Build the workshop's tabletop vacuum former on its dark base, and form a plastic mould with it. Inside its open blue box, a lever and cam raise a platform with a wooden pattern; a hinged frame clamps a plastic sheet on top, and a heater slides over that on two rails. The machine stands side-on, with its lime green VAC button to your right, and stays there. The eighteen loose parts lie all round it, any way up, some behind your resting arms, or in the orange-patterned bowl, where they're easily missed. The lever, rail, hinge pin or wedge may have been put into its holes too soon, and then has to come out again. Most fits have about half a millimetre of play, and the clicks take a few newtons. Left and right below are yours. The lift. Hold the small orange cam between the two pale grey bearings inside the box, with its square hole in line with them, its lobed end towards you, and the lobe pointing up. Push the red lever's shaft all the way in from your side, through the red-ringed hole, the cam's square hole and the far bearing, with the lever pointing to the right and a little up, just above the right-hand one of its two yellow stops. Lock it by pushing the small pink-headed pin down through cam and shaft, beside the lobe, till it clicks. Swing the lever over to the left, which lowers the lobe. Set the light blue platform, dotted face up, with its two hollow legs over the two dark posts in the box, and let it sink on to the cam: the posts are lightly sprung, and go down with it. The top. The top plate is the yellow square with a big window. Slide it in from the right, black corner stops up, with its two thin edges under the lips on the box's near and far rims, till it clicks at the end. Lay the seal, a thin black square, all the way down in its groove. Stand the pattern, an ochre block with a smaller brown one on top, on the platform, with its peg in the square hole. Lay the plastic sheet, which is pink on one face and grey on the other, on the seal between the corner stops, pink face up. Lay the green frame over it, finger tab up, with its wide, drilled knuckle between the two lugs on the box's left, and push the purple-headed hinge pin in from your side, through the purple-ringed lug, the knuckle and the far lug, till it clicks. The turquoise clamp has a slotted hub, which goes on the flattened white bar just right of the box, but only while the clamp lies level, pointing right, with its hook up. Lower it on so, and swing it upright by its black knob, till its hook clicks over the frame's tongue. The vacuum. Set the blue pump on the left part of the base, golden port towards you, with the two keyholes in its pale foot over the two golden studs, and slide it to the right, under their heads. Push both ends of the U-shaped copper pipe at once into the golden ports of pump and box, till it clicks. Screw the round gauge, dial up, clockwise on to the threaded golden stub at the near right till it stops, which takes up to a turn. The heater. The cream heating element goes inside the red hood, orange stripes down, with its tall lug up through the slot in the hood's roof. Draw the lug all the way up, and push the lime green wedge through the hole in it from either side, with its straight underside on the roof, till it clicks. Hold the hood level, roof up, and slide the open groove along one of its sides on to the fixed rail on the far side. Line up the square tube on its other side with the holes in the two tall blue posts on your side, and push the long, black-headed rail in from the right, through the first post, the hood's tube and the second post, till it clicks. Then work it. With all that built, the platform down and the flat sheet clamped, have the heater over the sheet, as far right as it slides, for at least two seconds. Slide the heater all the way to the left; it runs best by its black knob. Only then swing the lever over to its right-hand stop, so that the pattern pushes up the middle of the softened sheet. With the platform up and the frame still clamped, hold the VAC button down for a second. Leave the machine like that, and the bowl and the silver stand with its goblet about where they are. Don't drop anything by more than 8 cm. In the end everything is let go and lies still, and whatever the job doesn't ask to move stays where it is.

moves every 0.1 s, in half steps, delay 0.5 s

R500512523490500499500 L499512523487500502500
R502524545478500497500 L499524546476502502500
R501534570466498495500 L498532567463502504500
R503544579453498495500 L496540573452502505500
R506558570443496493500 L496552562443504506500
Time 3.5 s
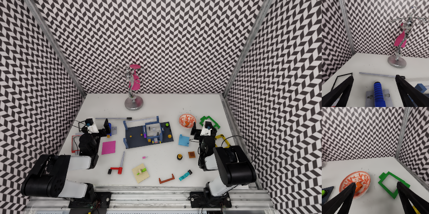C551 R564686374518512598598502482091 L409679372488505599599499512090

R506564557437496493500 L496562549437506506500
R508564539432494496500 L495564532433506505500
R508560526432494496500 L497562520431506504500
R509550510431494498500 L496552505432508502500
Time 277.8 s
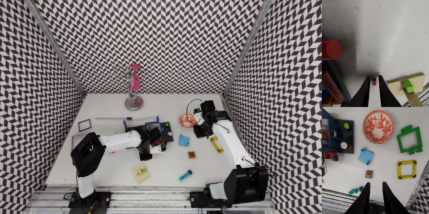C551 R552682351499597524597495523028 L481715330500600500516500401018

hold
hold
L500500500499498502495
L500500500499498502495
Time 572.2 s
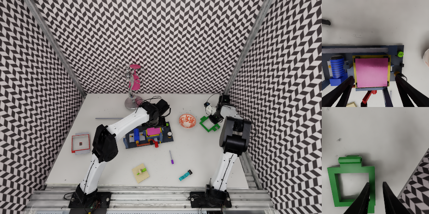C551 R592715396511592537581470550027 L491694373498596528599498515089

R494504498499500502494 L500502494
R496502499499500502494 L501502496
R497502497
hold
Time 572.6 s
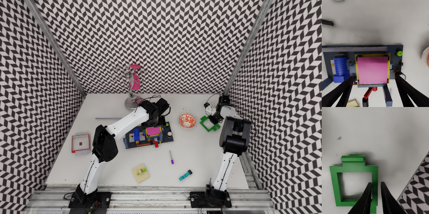C551 R591716395511593536581471551021 L490692372497596528599499515089

hold
hold
R497500501500500500494
R497500501500500500494
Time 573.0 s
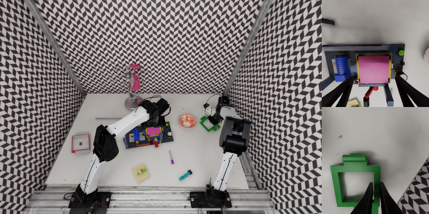C551 R591717395511593535581471551016 L490693372496596526599500515089

hold
hold
hold
hold
R500498500500500500495
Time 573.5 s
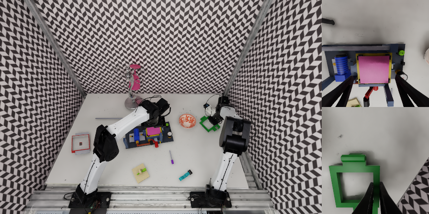C551 R591717395511593535581472551013 L490693372495596526599501515089

R500498500500500500495
hold
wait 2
R502484501
R500474500
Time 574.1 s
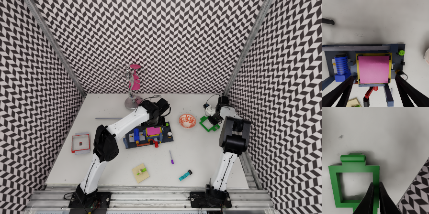C551 R591717395511593535581472551012 L490693372496596526599501515089

R500464500
R501464503
R504458506
R506456506
R506452506505500498490
R508448509507500498490
R510446508507502498490
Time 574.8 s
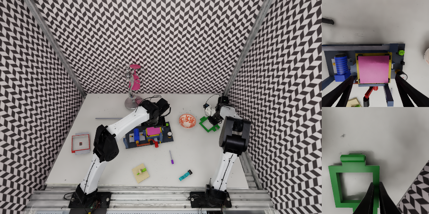C551 R590717394510594533581473551012 L490693372496597526599500515089

R510444508508502496490
R510448508510502497490
R510452508510500497490
R510454508510500497490
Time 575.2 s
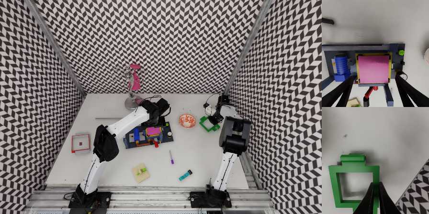C551 R590715393510594532582474552012 L490693372496597526599500515089

R509454510510500497490
R509454510510500497490
R509454510510500497490
R507456511510500497490
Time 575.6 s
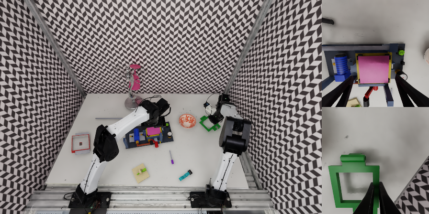C551 R590714393509595531582475552012 L490693372496597526599500515089

R506466508508500496490
R503484503
hold
R503508497
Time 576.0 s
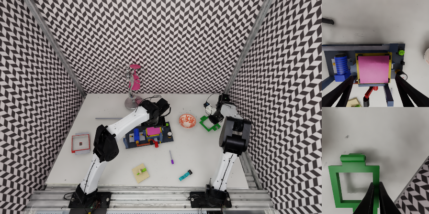C551 R590713393509595531582475552012 L490693372496597526599500515089

R501508496
R503508497
R503508499
R503508499
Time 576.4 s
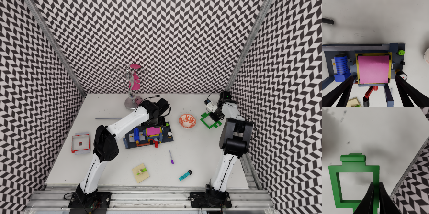C551 R590707395511593536581471551012 L490693372496597526599500515089

R503508499
R503508499
R503508499
R501508498
R502480501 L491494501493490489488
R502454505 L483488500486480478488
R497426508501498503490 L484484497482476473476
R491412508502496501490 L480478497480474472482
R484416497499494504490 L484470490480476472491
R461428503504482506490 L489460483481478470481
R437440517513472506490 L488452479479476468481
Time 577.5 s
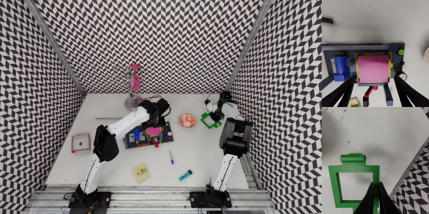C551 R590706395511593535581471551012 L490693371497597524599499516082

R435458516513472506490 L490448480483478471489
R418462529521466507490 L486444478481476468482
R411462539529460508490 L485444476477474467482
R429464535527468507490 L489454477482480473490
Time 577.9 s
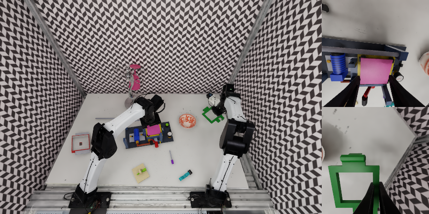C551 R591693398512592538581469550012 L487694373506599515595490528057

R424468537532464507490 L487450476480478472500
R418468542536462506490 L488448475477478469500
R431470534532468507490 L490454473481482475500
R419462538536464506490 L485446476478480471500
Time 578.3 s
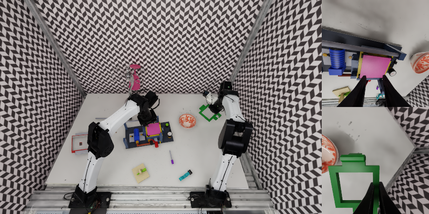C551 R583690400505591542575469559012 L485690373518598508589480540031

R412456540540460507490 L486440474475478468500
R399454535544454507490 L486430472472474463500
R389450534546450507490 L482422473471472461500
R388446529548450508490 L484416471470472458500
